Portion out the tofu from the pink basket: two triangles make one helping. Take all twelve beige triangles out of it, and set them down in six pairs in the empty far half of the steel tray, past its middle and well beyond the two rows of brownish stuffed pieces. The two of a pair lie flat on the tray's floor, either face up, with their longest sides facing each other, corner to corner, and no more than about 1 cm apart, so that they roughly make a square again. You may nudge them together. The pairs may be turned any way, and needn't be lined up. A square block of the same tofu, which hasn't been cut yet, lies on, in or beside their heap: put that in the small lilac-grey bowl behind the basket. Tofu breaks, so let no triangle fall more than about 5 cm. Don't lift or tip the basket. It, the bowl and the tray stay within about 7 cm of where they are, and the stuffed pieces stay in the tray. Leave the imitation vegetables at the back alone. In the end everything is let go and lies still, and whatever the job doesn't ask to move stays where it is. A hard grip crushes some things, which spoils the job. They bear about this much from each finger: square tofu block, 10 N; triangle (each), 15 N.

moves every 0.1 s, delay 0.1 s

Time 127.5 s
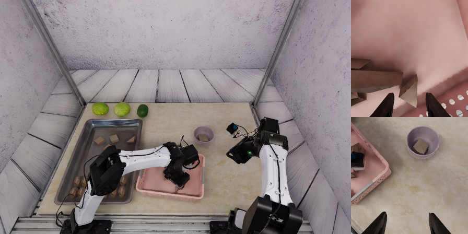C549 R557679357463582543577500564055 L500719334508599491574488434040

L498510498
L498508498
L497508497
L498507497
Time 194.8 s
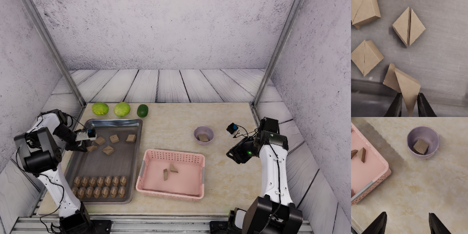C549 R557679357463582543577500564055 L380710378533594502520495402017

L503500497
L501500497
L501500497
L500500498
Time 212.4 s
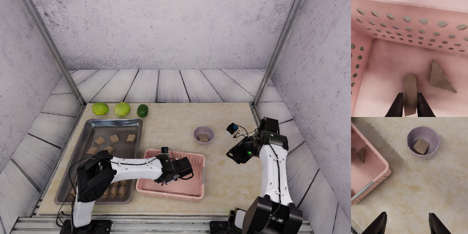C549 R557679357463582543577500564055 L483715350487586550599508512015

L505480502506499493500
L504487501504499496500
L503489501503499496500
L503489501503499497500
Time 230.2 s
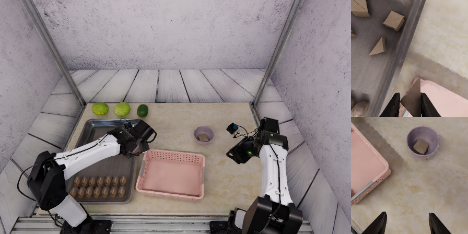C549 R557679357463582543577500564055 L450693370496588547593486535024

L448502532503535500500
L453511531504536500500
L464531527505537500500
L472544526506537499500
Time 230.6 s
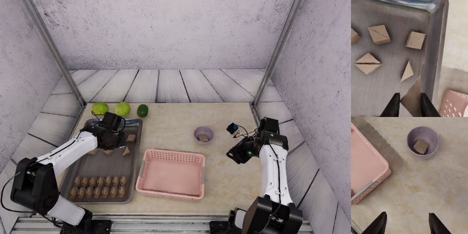C549 R557679357463582543577500564055 L427696378504589545598488514024

L487546524507532499500
L497542522508528498500
L508521520510520497500
L513506520510514496500
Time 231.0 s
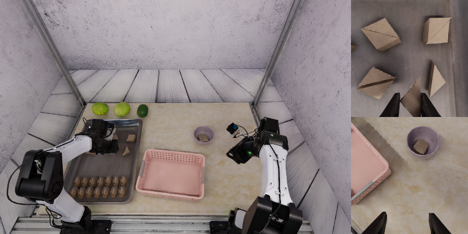C549 R557679357463582543577500564055 L418714380514591540599490489024

L512497519509509496500
L510497515507506496500
L509499511505505497500
L508499509504504497500
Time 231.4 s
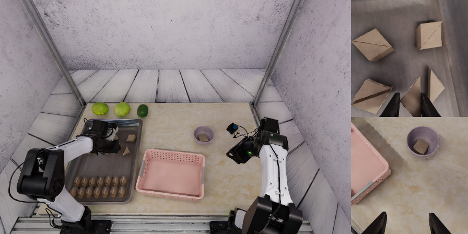C549 R557679357463582543577500564055 L419713382516588544598490484024

L508500508503504497500
L507501507502504497500
L506501506502503497500
L505499505502502498500
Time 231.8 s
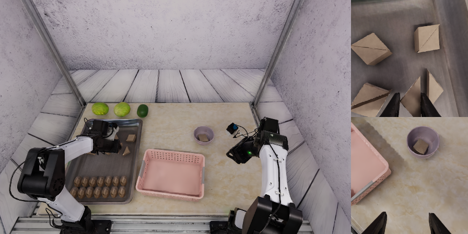C549 R557679357463582543577500564055 L420714383518588545598489482024

L503497504
L502498502
hold
hold
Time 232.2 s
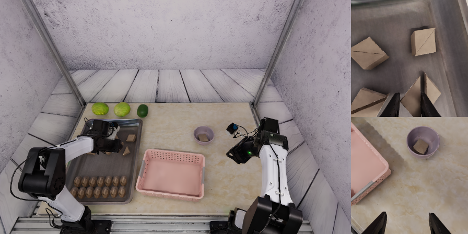C549 R557679357463582543577500564055 L420713384520587546597488481024

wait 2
L500502500
L500503500499500500500
L501507500499501500500
L503512500
L503514500
L502515499
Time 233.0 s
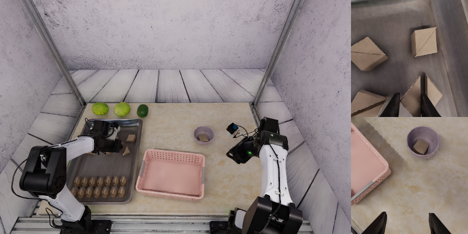C549 R557679357463582543577500564055 L421716385520587545597488480024

L502513498
L502510498
L502506499
L502504499
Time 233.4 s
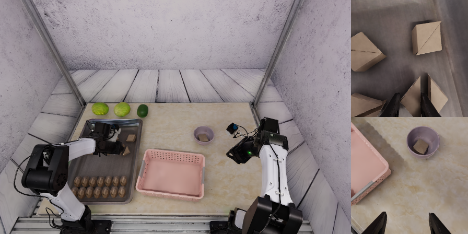C549 R557679357463582543577500564055 L421718384520587545597488480024

L502503499500501500508
L501504498500501500508
L501504497499501500506
L501504496
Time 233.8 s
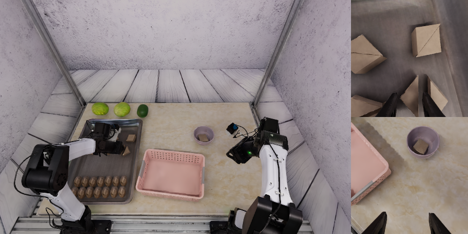C549 R557679357463582543577500564055 L421718385521586546597488480031

L501504497
L501503497
L501499498
L500494498
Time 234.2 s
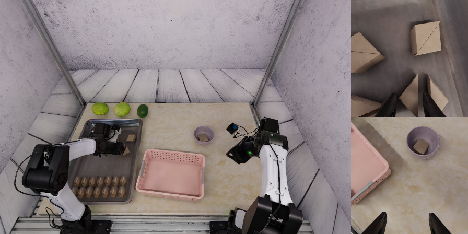C549 R557679357463582543577500564055 L421719385521586546597488479032

L500484499
L500475499
L503470501498500502500
L505467503497500503500
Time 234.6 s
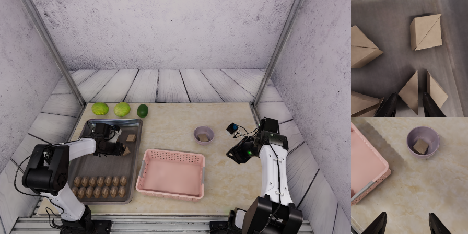C549 R557679357463582543577500564055 L421719383521588542597487480032

L510477501488500509500
L510490496479500515500
L507503492475499517540
L501516485473497518540
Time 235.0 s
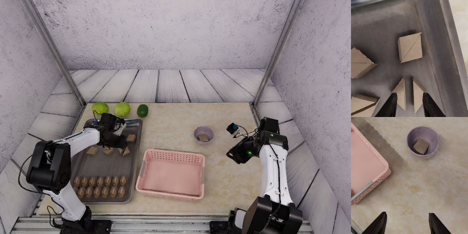C549 R557679357463582543577500564055 L428711387517592535597491475041

L491516479479496514535
L488509483487495510515
L488501488494495506508
L491497495497496504500
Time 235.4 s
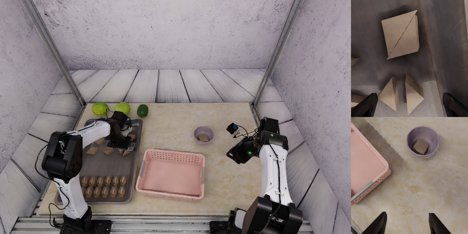C549 R557679357463582543577500564055 L429717383507598517597497476085

L492496497498496503500
L492496498498497503500
L493496498499497503500
L493496499499497503500
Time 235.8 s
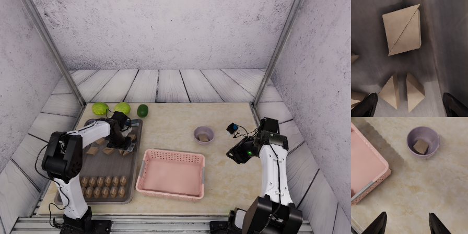C549 R557679357463582543577500564055 L429717383506599516597498476085

L495496500500498503500
L496495501
L498496502
L499497501
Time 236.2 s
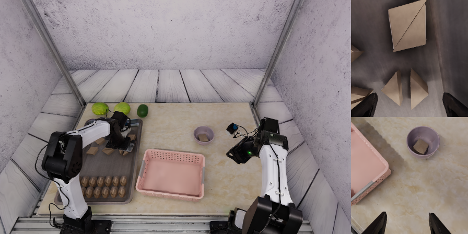C549 R557679357463582543577500564055 L427717382503599515598500478085

L500498501
L501498501
L501498501
L501498501
L501498501
L501498501
hold
L500500501500499499500
L500502501
L499505502
L499508503500498499500
L499509503
L498512502
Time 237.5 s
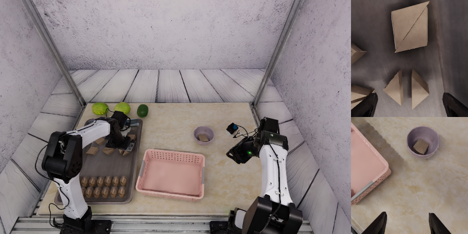C549 R557679357463582543577500564055 L427716383503599515598501479085

L498515501
L498516500
L497518497
L497520495497499500500
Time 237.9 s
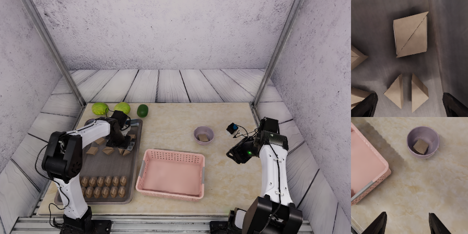C549 R557679357463582543577500564055 L428716384503598518598500479085

L497519494496499500500
L497518494496499500500
L497516495497499500500
L497515495497499500500
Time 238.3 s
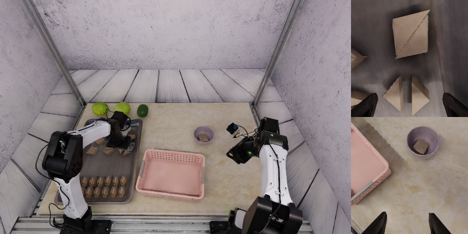C549 R557679357463582543577500564055 L427717384503598518598500480085

L497516494497499500500
L497515494496499500500
L497513495497499500500
L498508497
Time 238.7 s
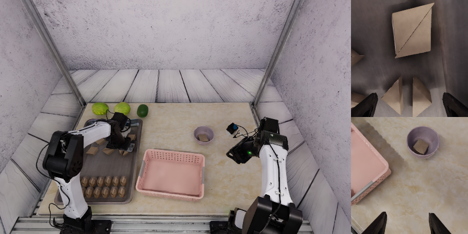C549 R557679357463582543577500564055 L427720383503599516598500480085

L499503499
hold
hold
L501499500500500500466
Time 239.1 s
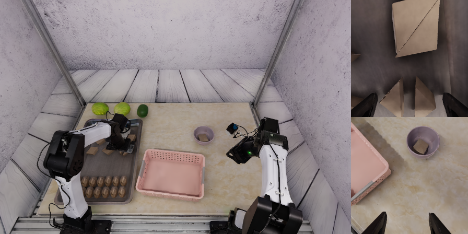C549 R557679357463582543577500564055 L426721383503599516598500481085

L500499500500500500466
L500499500500500500481
hold
hold
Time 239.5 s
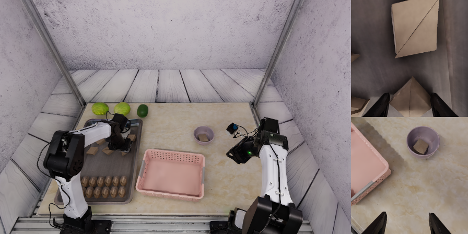C549 R557679357463582543577500564055 L427721383503599516598500481052

hold
L500499500500500500517
L500499500500500500517
L500499500500500500509
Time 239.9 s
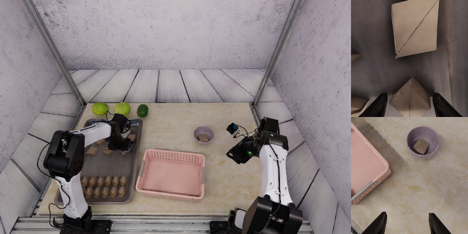C549 R557679357463582543577500564055 L427721383503599516598500481063

hold
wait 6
L500496500
L500493500
L500482501
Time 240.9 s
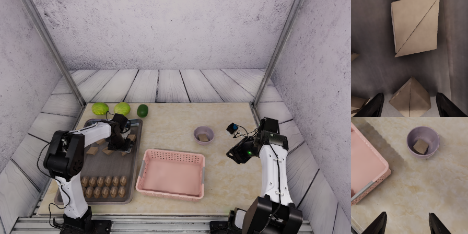C549 R557679357463582543577500564055 L426721383503599515598500481068

L501472502
L494459498
L487451491
L466448481502501501500
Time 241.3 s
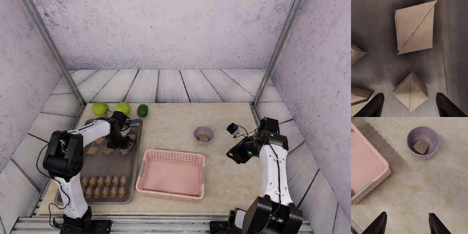C549 R557679357463582543577500564055 L426716383503599514598500482068

L450450474502501502500
L435461470502502504500
L428473467501503505500
L428483465499505506500
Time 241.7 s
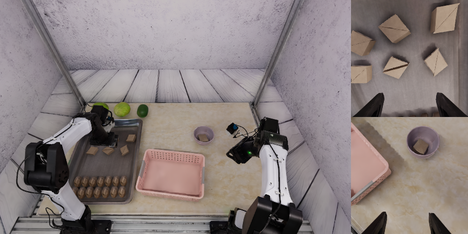C549 R557679357463582543577500564055 L405700376500598519599503487068

L429486467499506507500
L446488475500508506500
L461489480500508505500
L482493488500508503500
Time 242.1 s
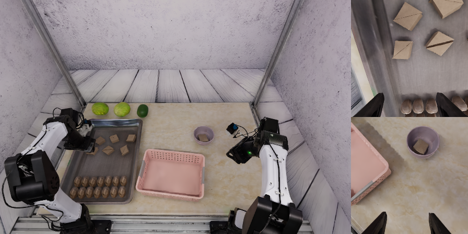C549 R557679357463582543577500564055 L385697369495598518599507489068

L495496493500508502500
L501496497501506502500
L501496498501504501500
L501496498501503501500
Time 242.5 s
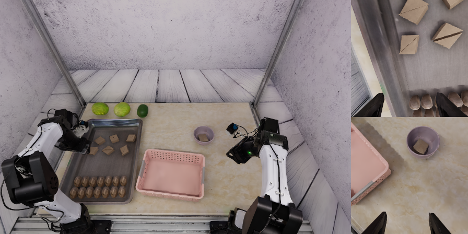C549 R557679357463582543577500564055 L383696367495598517598508484068

L501496498
L501496498
L501497498
hold
